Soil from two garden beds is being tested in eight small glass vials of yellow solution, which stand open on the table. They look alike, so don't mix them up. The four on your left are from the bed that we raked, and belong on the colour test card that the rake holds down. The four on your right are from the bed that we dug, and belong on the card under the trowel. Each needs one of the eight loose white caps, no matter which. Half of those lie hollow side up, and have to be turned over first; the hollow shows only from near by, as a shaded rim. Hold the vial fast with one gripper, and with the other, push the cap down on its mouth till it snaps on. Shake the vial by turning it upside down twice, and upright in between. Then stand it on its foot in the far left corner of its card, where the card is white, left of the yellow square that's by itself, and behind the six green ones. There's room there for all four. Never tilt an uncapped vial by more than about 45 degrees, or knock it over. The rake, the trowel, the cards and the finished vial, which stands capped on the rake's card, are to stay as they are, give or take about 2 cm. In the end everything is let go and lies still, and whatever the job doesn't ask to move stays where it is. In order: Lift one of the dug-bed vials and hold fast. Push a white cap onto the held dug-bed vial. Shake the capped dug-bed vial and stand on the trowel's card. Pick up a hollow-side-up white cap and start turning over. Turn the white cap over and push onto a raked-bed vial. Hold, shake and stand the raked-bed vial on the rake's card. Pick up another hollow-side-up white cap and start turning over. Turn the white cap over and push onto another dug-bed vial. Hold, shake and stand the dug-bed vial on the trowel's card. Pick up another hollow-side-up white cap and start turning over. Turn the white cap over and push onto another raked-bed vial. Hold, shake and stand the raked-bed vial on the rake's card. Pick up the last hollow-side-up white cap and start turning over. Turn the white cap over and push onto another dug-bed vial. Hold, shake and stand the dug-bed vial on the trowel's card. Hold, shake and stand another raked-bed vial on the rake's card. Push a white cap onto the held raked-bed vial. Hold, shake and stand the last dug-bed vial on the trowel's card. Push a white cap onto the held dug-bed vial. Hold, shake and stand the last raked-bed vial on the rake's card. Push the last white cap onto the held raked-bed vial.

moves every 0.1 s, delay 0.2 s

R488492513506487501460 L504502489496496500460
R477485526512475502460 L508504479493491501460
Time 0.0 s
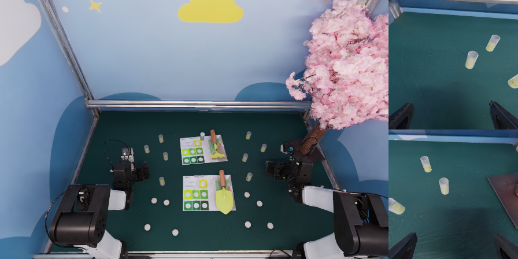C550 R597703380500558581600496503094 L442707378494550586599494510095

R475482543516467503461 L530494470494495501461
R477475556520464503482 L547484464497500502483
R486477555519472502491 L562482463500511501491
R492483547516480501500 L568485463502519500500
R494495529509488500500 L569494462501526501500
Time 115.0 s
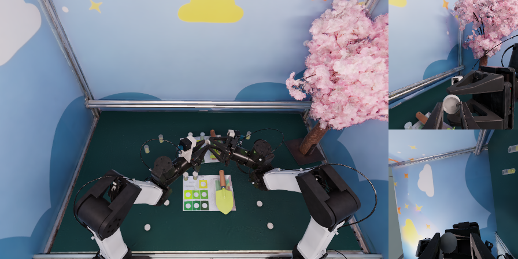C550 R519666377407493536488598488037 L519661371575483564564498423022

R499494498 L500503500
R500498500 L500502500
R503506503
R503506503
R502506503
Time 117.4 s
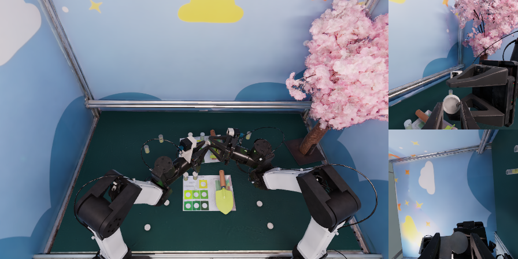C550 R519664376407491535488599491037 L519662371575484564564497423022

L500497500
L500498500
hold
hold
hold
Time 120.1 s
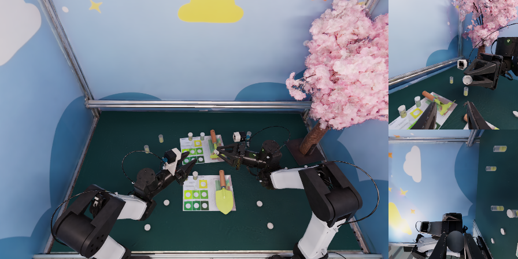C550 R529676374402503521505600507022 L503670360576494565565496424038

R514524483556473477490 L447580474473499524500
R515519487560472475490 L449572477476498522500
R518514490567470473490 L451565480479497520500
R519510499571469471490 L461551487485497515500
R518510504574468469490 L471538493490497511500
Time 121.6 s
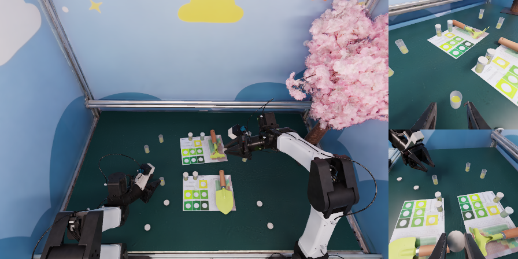C550 R535681379413549508508498600022 L470704357557543570578498438038

R500493499 L502502498
R500493499 L501501499
R500494499
R500496498
R500498498
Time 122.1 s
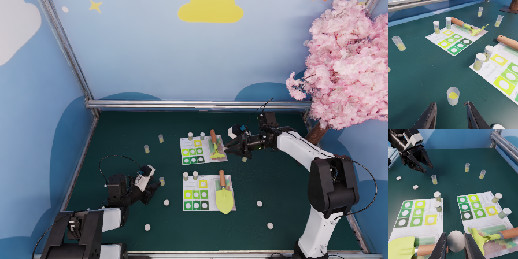C550 R535680379413549508508497600022 L470705356558543569578497437038

hold
hold
hold
hold
hold
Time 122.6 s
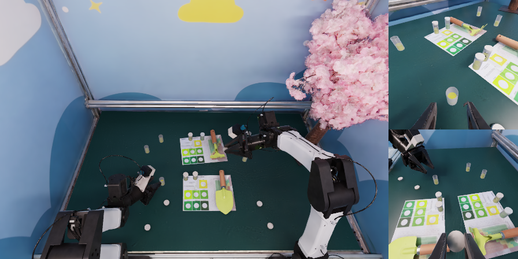C550 R536680379413549507507498600022 L470705356558544569577496437038

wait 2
L502497510507498500500
L504494521514497500500
L506506522511497499500
L506512521509497499500
L505513516506497499500
L504512513503498500500
L503507510502498500500
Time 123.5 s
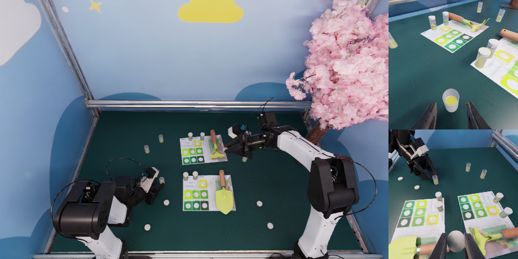C550 R536679379413549507507498600022 L473713358559543569577497436038

L502507509500498500500
L501504508
L499501508501497500500
L498497508502497500500
L498497507502497500500
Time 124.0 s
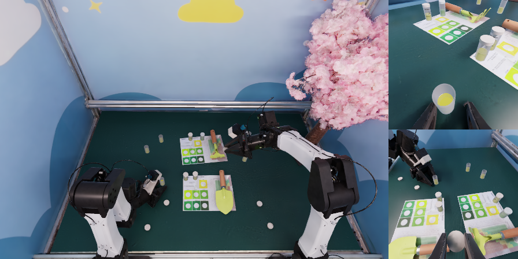C550 R536679379413549507507498600022 L475719359560544567576496435038

L498497507501497500500
L498498507
L499499506
L499499504
hold
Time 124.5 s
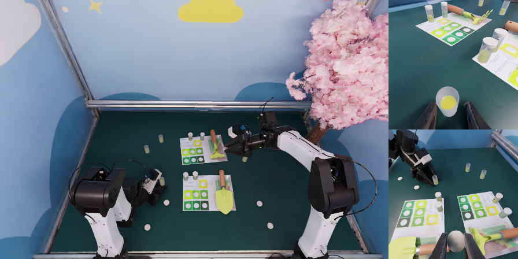C550 R536679379413549508507498600022 L474718360559543568577496436038

hold
hold
hold
L501500500500500500471
L501500500500500500471
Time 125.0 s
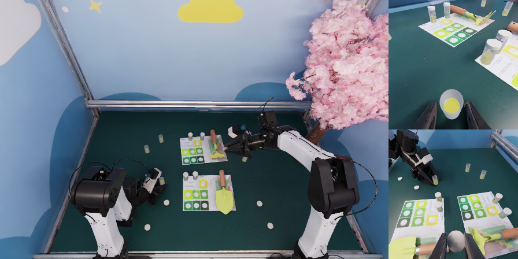C550 R536679379413549508507498600022 L474718361558543569578496437038

L501500500500501500484
L500500500500501500491
L500500500500501500491
L500500499500500500491
hold
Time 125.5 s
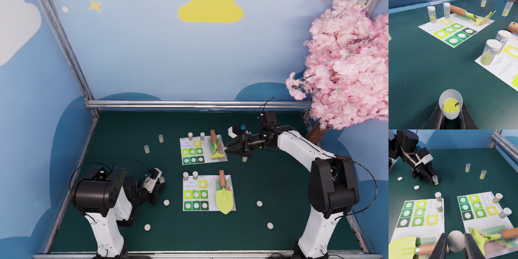C550 R536679379413549508507498600022 L474718361558543569578497437019

hold
R496501503501501500490 L499504489490500501490
R492501506 L498508479480499501490
R487503507501502500490 L513483482483507502490
R482505506500502500490 L529461489489514501490
R475509505 L552458498496536499490
R471514505 L566468499500553497490
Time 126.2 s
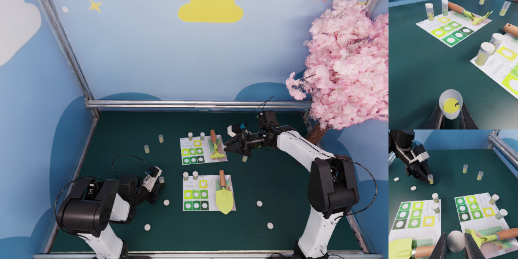C550 R534678381413549510509495599022 L476713359559548565576493436019

R472518504497502500490 L566492507497558497490
R473523503496501500490 L564499510496557496490
R478528503495501499490 L562504520498543497490
R481532501494501499490 L561507528500529498490
R485533500494501498490 L554507516499516499490
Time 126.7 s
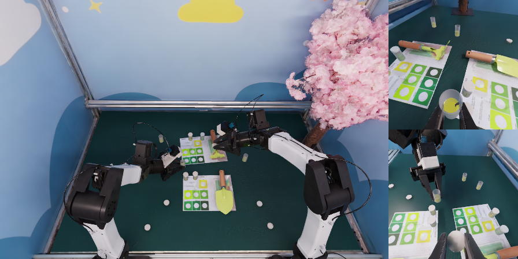C550 R524677381412547511508491599022 L499700372586544526530497405019

R488533499495501498490 L545504508498507499490
R492533499495500498490 L531499498497503499490
R494534499494500498490 L523496498498502500490
R496534498494500498490 L514498501
R496533496493500497490 L507500502
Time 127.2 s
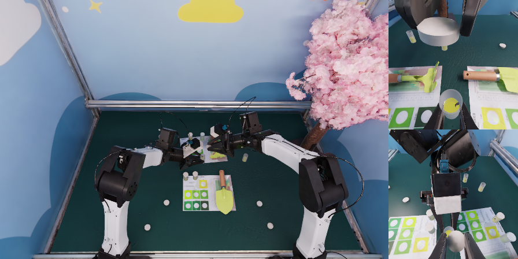C550 R519680382412547511508491599022 L518702378590543508510498401019

R496530495494500497490 L502502501
R497528496494500497490 L501503501
R498526496494500498490 L501503501
R499526496494500498490 L501503501
R499526496494500498490 L501503501
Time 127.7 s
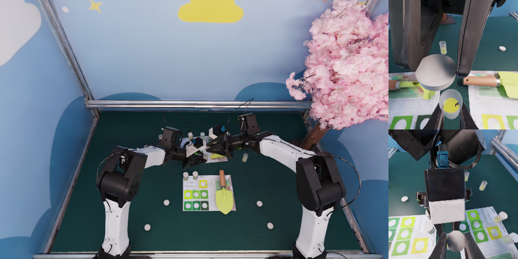C550 R518682382412547511508492599022 L520701378590542508509498400019

R499526496494500498490 L501502500
R499523496494500498490
R499513497496500499490 L501501498
R499503499
R500498501
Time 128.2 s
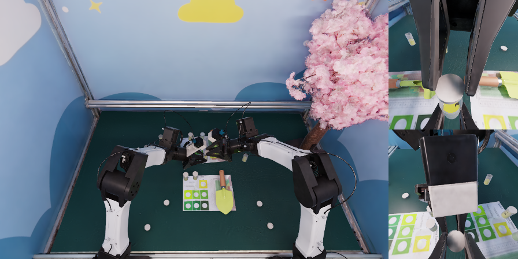C550 R518689381413549508508497600022 L520701379590543508510497401019

R500498501
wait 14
R498501499
R497503499
R496507498 L500499500
R495511497 L501498500501500499490
R497514496 L502496501502500499490
R499517495497500498490 L502494501503501498490
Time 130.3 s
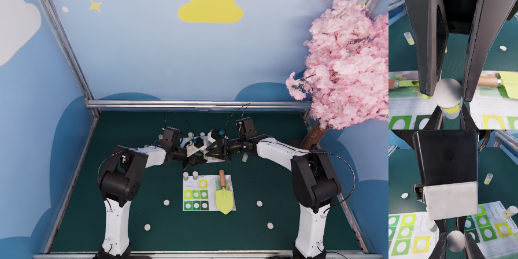C550 R517689381413548509508497600022 L520701378590543508510497401019

R502519496496501497490 L501493502503500498490
R504520497495502496490 L500492503503500498490
R506520497495502495490 L498492504503500498490
R509523498494503494490 L497492505503499498490
R510528497493504493490 L498486506505500497490
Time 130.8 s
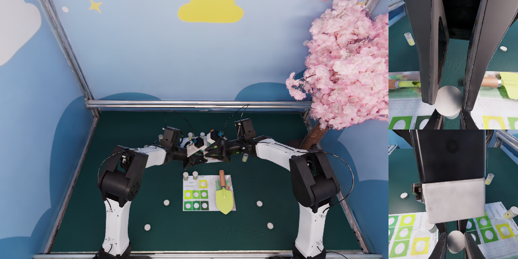C550 R517690381413548508508496600022 L521701378590543508510497401019

R510532495492504492490 L501481505507501495490
R510535492491504491490 L503474505508502494490
R512541490489504489490 L504468506510503492490
R512541490489504490490 L504468506511503492490
R511540490489504490490 L504469506511503493490
R507526493493503494490 L501482504506502496490
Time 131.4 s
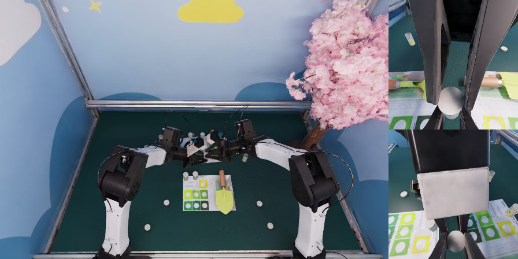C550 R517692381414550508508498600022 L521701379590543508510497401019

R504514496497501497490 L498494502502500499490
R504514496497501497490 L498494502
R504515496497502497490 L498494502
R504515496496502497490 L498493502
R505515497496502497490 L498493502
R505515497496502497490 L498493502
R504515496496501497490 L498493502
R504515496496501497490 L499494502
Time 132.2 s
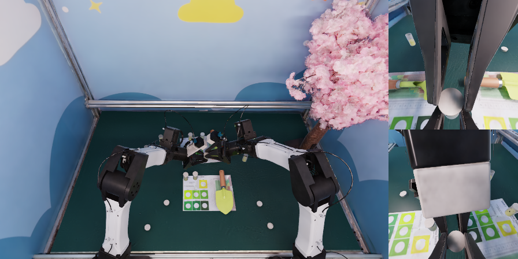C550 R517692381414550508508498600022 L521701379590543508510497401019

R504514496496501496490 L499493502
R504514497496502496490 L499493502
R504513496496501497490 L499493502
R504512497496501497490 L499493502
R504511497497501497490 L500493502502500498490
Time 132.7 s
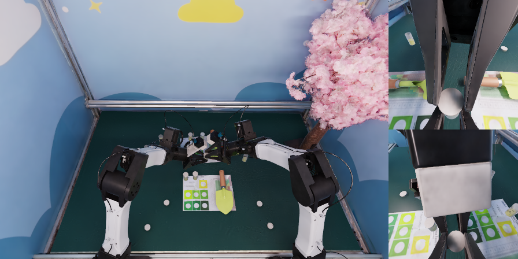C550 R517692381413549508508497600022 L521701379590543508510497401019

R504511497496501497490 L500493502503500498490
R501497497500499500517 L496506498499499502490
R498483498503496504517 L493519494495499505490
R507475493503494504513 L474510492501500504490
R513461491506492507500 L459503487508503502490
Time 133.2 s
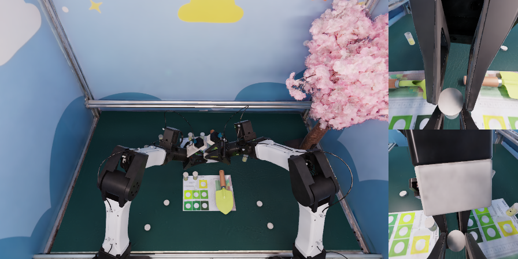C550 R517694380414551508509499600030 L520701379590543509511498401019

R527456491507492507500 L456470491530504501490
R536449493509494508500 L465439496550505499490
R534448495508496507500 L479416493564506499490
R528453496506498505500 L487407490572507500490
R512460498506497505500 L485412482573504503490
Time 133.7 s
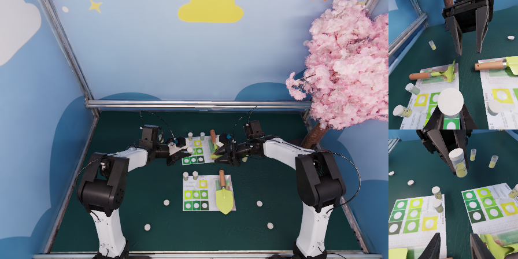C550 R529694378416554506509504600037 L503688380590536525514531406019

R500461502508496506500 L481419478572501504490
R493460505511496507500 L479425468572498506490
R492460507512496508500 L480426462572495507490
R492462506512496508500 L482433451572493508490
R492462506512496508500 L483437445572491508490
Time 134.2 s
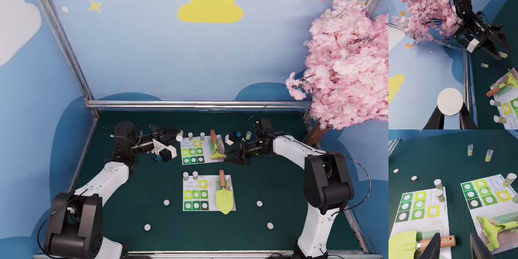C550 R536692378417556506511507599037 L494650370591502541509596474019

R492462506512496508500 L485447438570489509490
R492462506512496508500 L485453435570487508490
R492464505511497507500 L488465431568485508490
R494471504509497506500 L489473430566484507490
R496484502505498504500 L491484432562484506490
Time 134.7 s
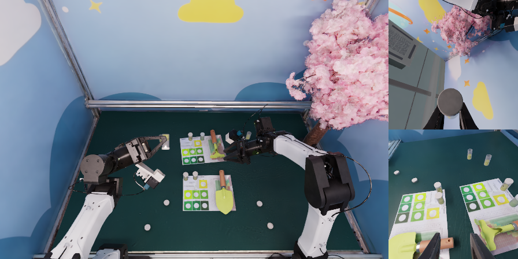C550 R536688378416553507510503599037 L486623343590472535496573568019

R497497500 L491489435559484504490
R500506500498501499500 L493496467533489500490
R501509501497503497500 L495501498508495496490
R512518492493509490500 L495511539468502489490
R523527483489515484500 L493521565438506484490
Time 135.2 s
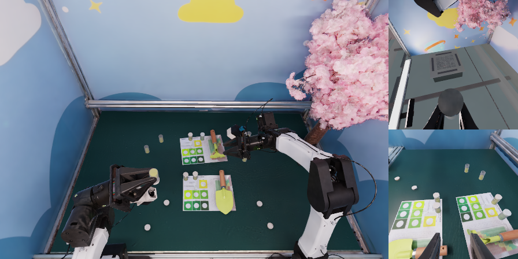C550 R534681379413548509508496600037 L483615314590460519478498597019

R541538461483524475500 L493532580418508480490
R554542446480530469500 L492541585409508478490
R563544435477533465500 L493548580407506476490
R566545432476535464500 L494553573407503475490
R568547430475535464500 L495560564407500475490
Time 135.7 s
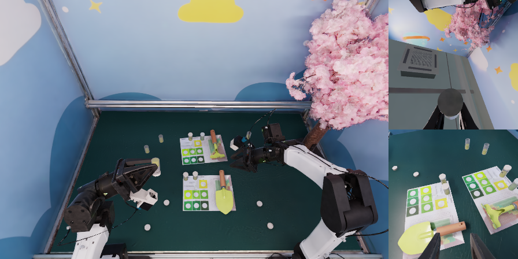C550 R543688366426565516525504597037 L482623326589468534487553584019

R568549425474535464500 L496567557407498475490
R568546424475535464500 L497576547406496476490
R568543423476534464500 L498582538405495477490
R565540426478533466500 L499585525406493479490
R562538430480531467500 L500586514406491480490
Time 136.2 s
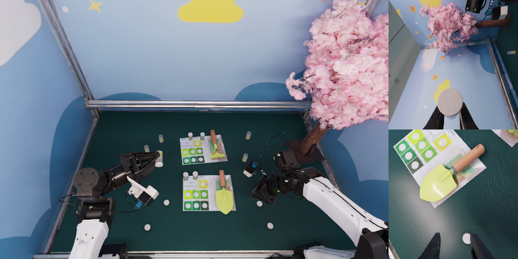C550 R563699340461590520561509579037 L482639340586490550509599504019

R549534445485524473500 L501586500407489482490
R538530459489519479500 L501586489407488484490
R525527476492511485500 L501580478410487487490
R516526486493506490500 L502574469413487489490
R512519492495503492500 L502552477440491495490
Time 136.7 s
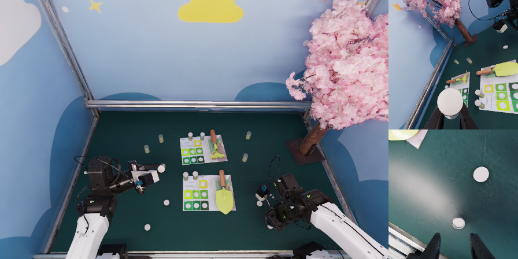C550 R577710320489599511580502560037 L481661341585521549532555422019

R510513496497503493500 L502533488466495500490
R510509497498503493500 L501500508508500506490
R510508496498503494500 L501476523539505511490
R511508495498502494500 L501459527559506515490
R511508495497502493500 L501451527568507517490
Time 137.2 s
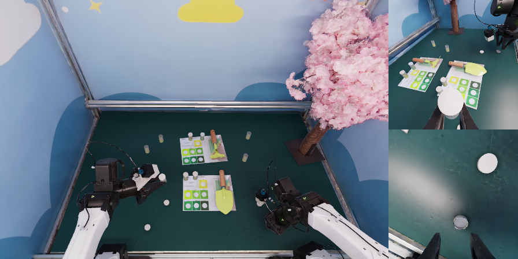C550 R577713318492599508581502558037 L482670338584534542539516409019

R510507495497502494500 L501447519571505518490
R507505497498502496500 L502448512572504519490
R505502497 L502448502572501519490
R503501498 L501447496572499519490
L500448488572496518490
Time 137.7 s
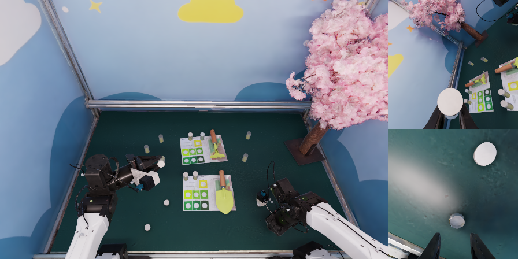C550 R580715318497600506582499557037 L482649344584506553522587456019

L500450482572494518490
L501456475571492517490
L501459471571490515490
L501465465570489514490
L501468461570488512490
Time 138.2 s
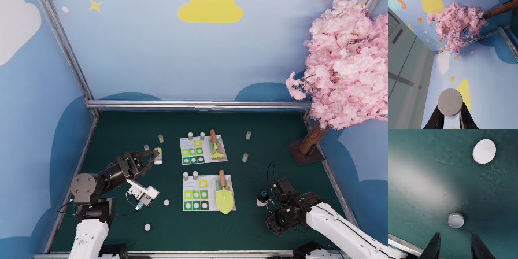C550 R580716317497600506582499557037 L482628336586477545499587549019

L501476461565488509490
L501483462559488507490
L500491478538491502490
L498495494519494498490
L497499509503497495490
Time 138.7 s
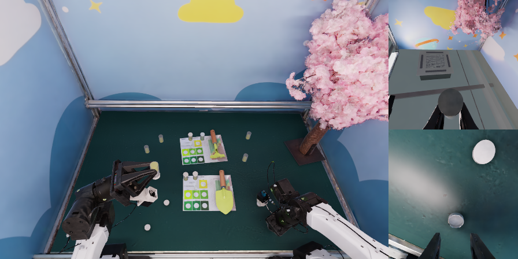C550 R580715318497600506582499557037 L483616317589461523480513597019

L496501517495498494490
L496502520491499493490
L495502522489499493490
L496501521489499493490
L496498517491499493490
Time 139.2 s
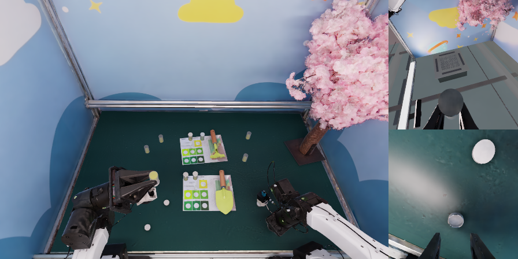C550 R580715318497600506582499557037 L483615313590460518477493597019

L496496510494499494490
L497496505497499495490
L499498503498500497490
L500499501
hold
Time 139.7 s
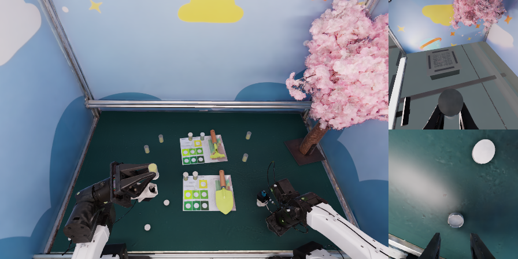C550 R580715318497600506582499557037 L482616318587457523476503597019

hold
hold
R497505505502500500500 L497496522480505490490
R495509511504500501500 L494492546459510479490
R495513510 L493491568442514470490
R495514509502500501500 L493489577436515466490
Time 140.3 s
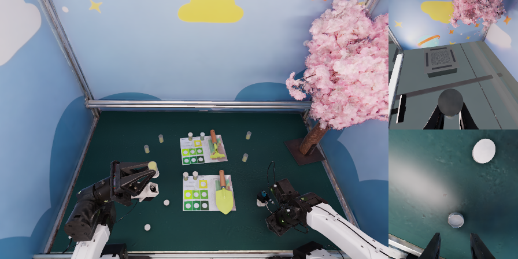C550 R580716317497600506582499557037 L482615321585454525478513597019

R497511505501500500500 L495493579436514464490
R498509502499500500500 L497499580436514464490
R498505502 L501512582436512463490
R498503502 L503522583435510462490
R498502502 L507532577437507461490
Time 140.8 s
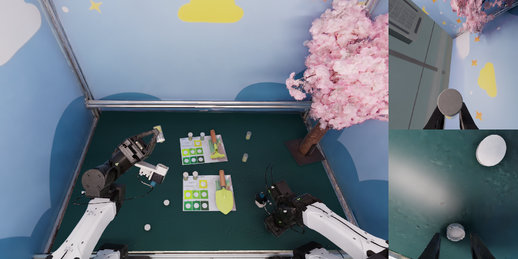C550 R580720318498600505582499557037 L482618351573454551513582555019

R498501502 L509539575438505461490
R499501502 L511548571441501462490
R499501502 L513554566443498463490
L515559557446494465490
L517562550449492466490
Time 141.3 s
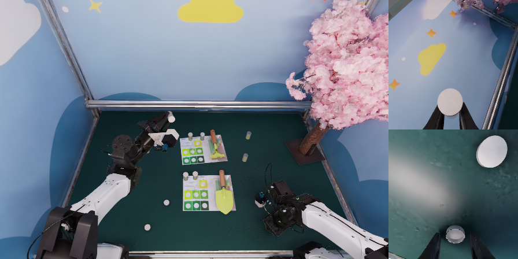C550 R580721318498600505582499557037 L488637381560480577553582480019

L517566542452488468490
L518569537454485469490
L518570530458483472490
L519568526462481474490
L520562523471484479490
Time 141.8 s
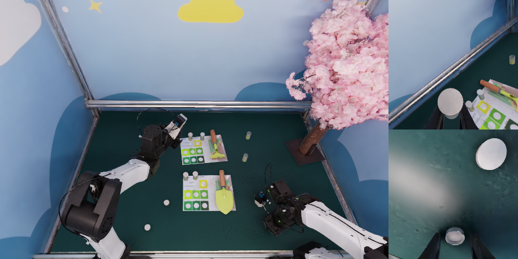C550 R579721319497600506582499557037 L495669400546520586581531450019

L521555523480488482490
L518544521491494487490
L516535521500498490490
L514522520505501492490
L516511521509503492490
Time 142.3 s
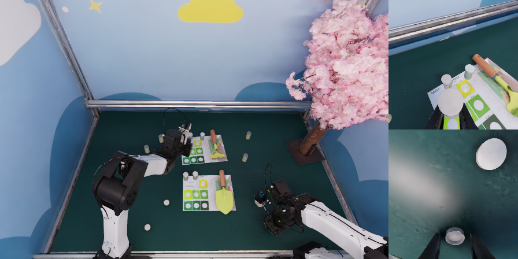C550 R579721319497600506582499557037 L500701406534548581592500461019

L517500521510503492490
L517494521511503492490
L516491519510503493490
L515491517510504493490
L514490514509504493490
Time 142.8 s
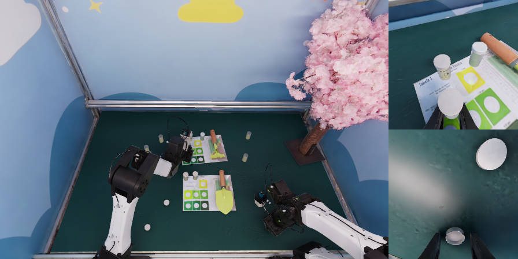C550 R579721319497600506582499557037 L501717409533551579593499462019

L513491512508504494490
L511494508506504495490
L511497507505504495490
L510497505504504496490
L510497505504504496490
